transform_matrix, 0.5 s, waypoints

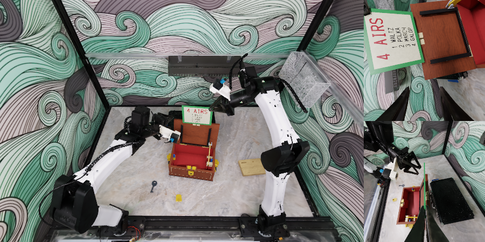R 389 -83 340, 9 83 -55, 98 -18 -10, 3. L 380 101 258, 66 -61 -43, -35 26 -90, 56. Camera -139 40 871, 65 1 -76, 0 -100 0
right matrix: 0.177 0.980 0.095 0.389 0.528 -0.176 0.831 -0.083 0.831 -0.097 -0.548 0.340; gripper: 0.003
left matrix: -0.662 -0.348 0.664 0.380 -0.749 0.255 -0.612 0.101 0.043 -0.902 -0.430 0.258; gripper: 0.056

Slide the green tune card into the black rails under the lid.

right matrix: 0.202 0.976 0.078 0.394 0.536 -0.177 0.826 -0.084 0.820 -0.124 -0.559 0.331; gripper: 0.000
left matrix: -0.662 -0.349 0.663 0.380 -0.748 0.257 -0.612 0.101 0.043 -0.901 -0.431 0.258; gripper: 0.057
